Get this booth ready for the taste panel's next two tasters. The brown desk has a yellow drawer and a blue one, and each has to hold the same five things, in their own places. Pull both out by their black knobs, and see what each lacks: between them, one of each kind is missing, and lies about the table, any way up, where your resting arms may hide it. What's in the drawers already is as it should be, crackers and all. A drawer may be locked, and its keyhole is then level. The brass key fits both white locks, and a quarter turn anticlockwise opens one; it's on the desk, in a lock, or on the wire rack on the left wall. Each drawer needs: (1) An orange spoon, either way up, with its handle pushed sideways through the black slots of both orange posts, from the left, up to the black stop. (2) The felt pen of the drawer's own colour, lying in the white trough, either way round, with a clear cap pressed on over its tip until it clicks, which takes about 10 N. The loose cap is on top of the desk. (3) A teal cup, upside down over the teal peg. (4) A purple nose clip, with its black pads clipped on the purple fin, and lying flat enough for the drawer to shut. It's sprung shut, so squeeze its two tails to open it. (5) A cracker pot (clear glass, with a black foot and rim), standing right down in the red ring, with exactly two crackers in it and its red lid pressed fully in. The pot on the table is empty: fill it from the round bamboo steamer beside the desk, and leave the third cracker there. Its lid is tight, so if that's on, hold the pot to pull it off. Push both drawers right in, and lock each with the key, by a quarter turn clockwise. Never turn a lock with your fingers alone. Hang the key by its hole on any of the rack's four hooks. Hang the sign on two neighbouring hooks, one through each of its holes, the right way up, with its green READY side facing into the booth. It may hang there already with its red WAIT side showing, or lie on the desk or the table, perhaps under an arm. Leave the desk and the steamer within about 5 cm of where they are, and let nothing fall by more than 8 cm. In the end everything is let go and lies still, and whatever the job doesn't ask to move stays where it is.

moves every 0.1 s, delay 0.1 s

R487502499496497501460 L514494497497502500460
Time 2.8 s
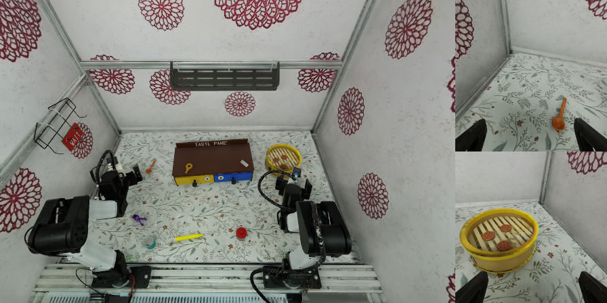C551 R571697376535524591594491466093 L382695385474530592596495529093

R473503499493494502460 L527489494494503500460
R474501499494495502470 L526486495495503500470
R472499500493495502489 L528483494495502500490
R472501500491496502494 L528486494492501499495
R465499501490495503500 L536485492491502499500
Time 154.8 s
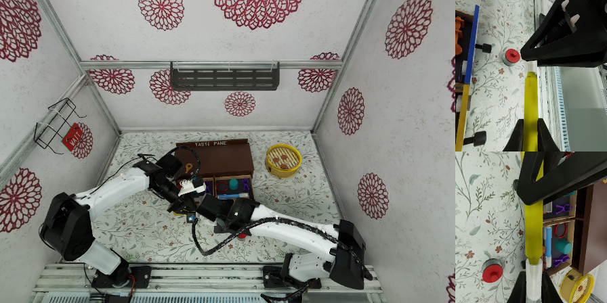C551 R489682329478585548497450587014 L469683328570562465501450414014

R495497500500501504490
R496496500500501504490
R496496500500501504490
R496496500500501503490
R497496500500501503490
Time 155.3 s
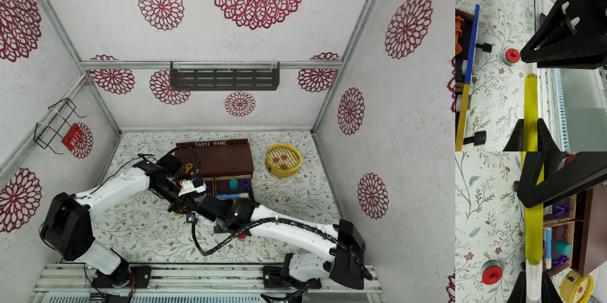C551 R489683329477585548497450587014 L469684328570562465502449414014

R497496500
R498496500
R498497501
R498497501
R498497501
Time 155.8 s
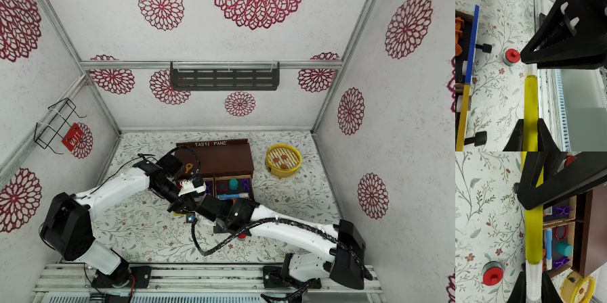C551 R488682329476585548498450587014 L469684328570562465501450413014

R499497501
R499497501
R499497501
R499497501
R499497501
R499497501
R493498501
R487498500
R482498500
R476498500
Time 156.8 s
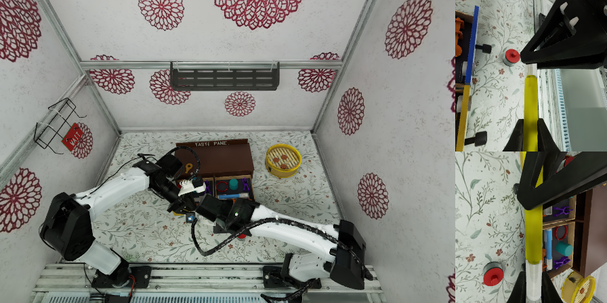C551 R488682328476585548499451587014 L469684328570562465500450413014

R472497501
R469497501 L503500501
R473496501 L504499500
R474496501501498503490 L505499500
R475496501502497504490 L506498500498497501490
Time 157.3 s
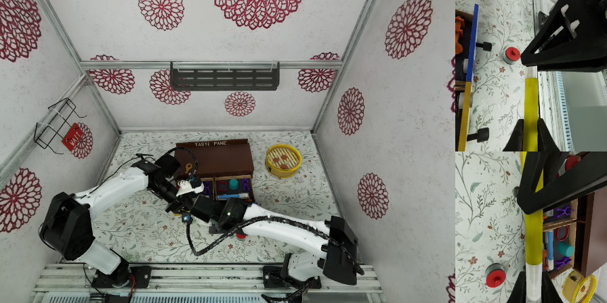C551 R486683328479586548500451587014 L467684328570562465499452412014

R476496501502497504490 L506498501498497501490
R482496501502497504490 L506498500498497501490
R488496502502497504490 L506498501498497501490
R492496502502497504490 L506498501498497501490
R492496502502497504490 L506498501498497501490
R495497502502497503490 L506499501498497501490
R497498503502497503490 L506500501
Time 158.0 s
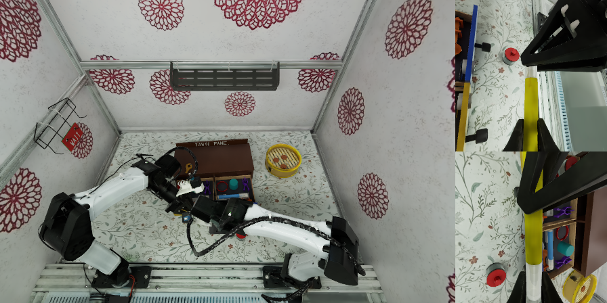C551 R486682328479585548500451587014 L468684328571561464499451413014

R499498503502497503490 L505500501
R502498503501498503490 L505500501
R504498503501498502490 L504501501
R504498504 L503502501
R502499503 L501503501501499503490
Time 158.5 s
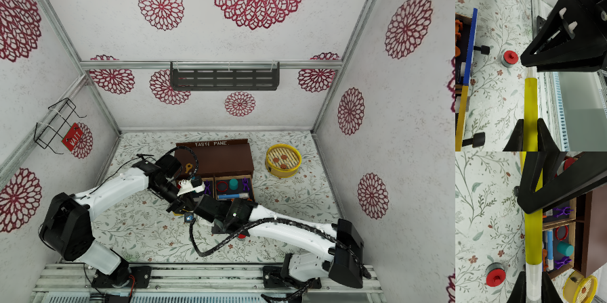C551 R487682328476585547500451587014 L469683328572560464499449414014

R501500503 L500503501501500503490
R501500503 L500503501501500503490
R501500503 L500503501502500503490
R501500503 L500503501501500503490
R501500503 L500503501502500503490
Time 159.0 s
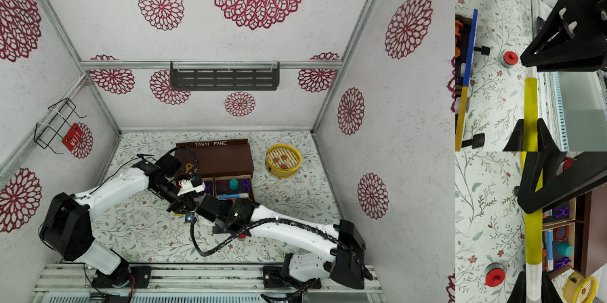C551 R487682328475585547500451587014 L469683328572559464500449414014

R501500502 L500503501502500503490
L499503501502500503490
L499503500
L499503500
L499503500
L499503500
L498503500
R500499501501500500515 L498503499
R500499501501500500515 L498503499
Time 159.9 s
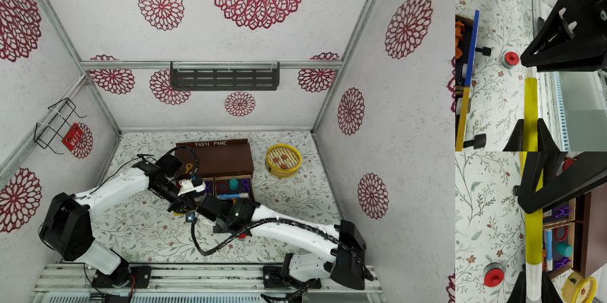C551 R488682328475584548500451587015 L470683328572560465500450414014

R500500501501500499511 L498503499
R516518496497499487500 L499499493496501501490
R524532493494499480500 L499496491495501499490
R526533492494499479500 L500496491495501499490
R529521486494499480500 L500496492496501499490
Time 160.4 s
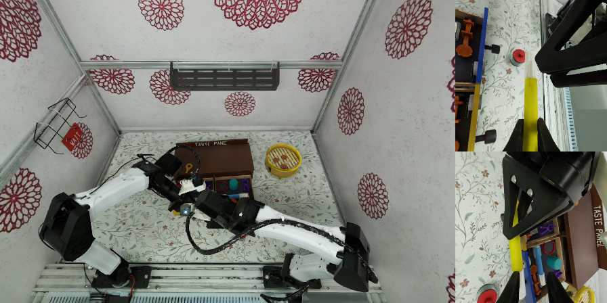C551 R481675331461576552508447584027 L469685330570564469503454411014

R532507481495500483500 L501495494496501498490
R532494479496500486500 L501495496497501498490
R531483480497501489500 L502495497498501497490
R531487485498503490500 L496497510505500498490
R529495490498503490500 L490498522511499498490
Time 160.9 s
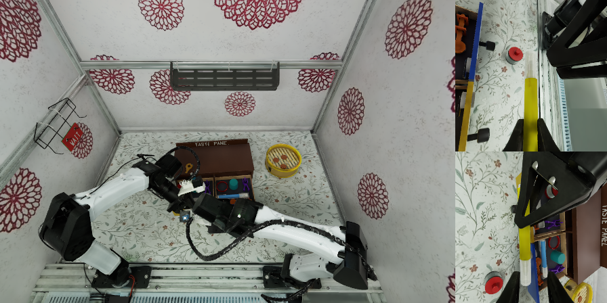C551 R483673326465580549501448586027 L469684329570563466502451413014

R528505493497503489500 L483502534518498500490
R526508495497503489500 L479506542522498501490
R524507495498503490500 L484507535520499502490
R523506496498503491500 L483512536522499503490
R521505496498502492500 L482517539523499504490
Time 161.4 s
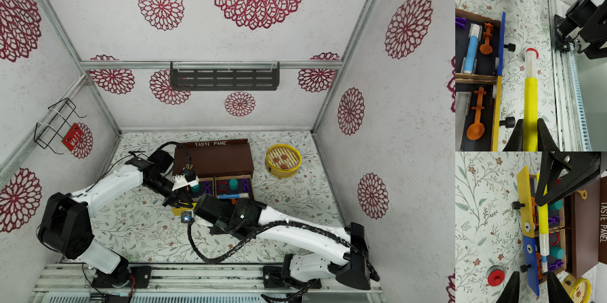C551 R485672325468581549501449586027 L463685338572565477504463407014

R518504496498501493500 L482518537521498504490
R514503497498501494500 L481527535519498505490
R510503498499501495500 L482534533518498505490
R506503499499501497500 L485531528516498505490
R503503500 L487531526515499504490
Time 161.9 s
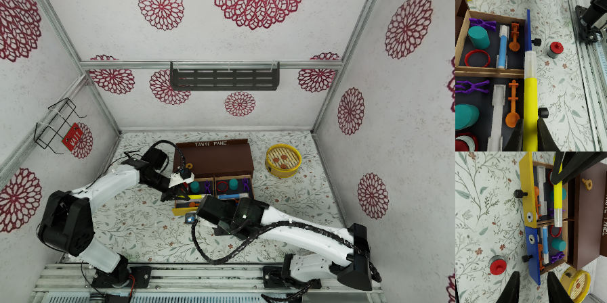C551 R489672324473583548500450587027 L458691348573568492506481402014

R501502500 L490527523514499504490
L490528522512499504490
L491524518510498504490
L491520517509498504490
L492518515509498504490
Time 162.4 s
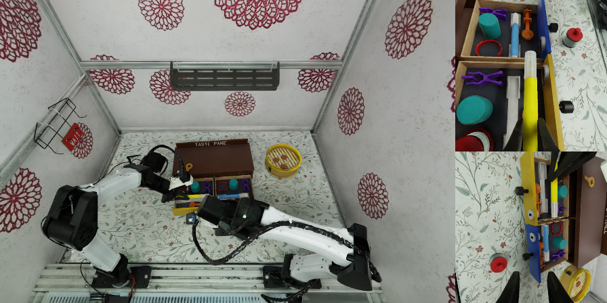C551 R490673324474584548500450587027 L456699353572569498506490401014

L492517514508498504490
L492517513507498504490
L492516512506498504490
L492516512506498504490
L491516511506498504490
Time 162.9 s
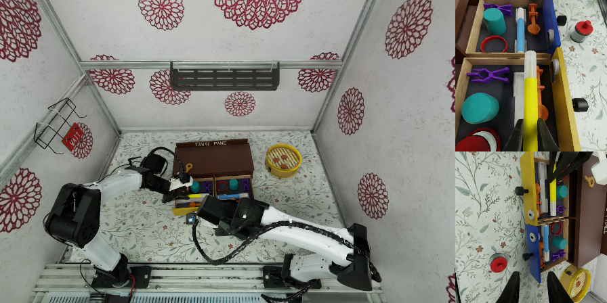C551 R490673324474584548500450587027 L455703355572569501507495400014

L492514510505498504490
L493511509505498504490
L494509508504498504490
L494508507504498504490
L493508506503498504490
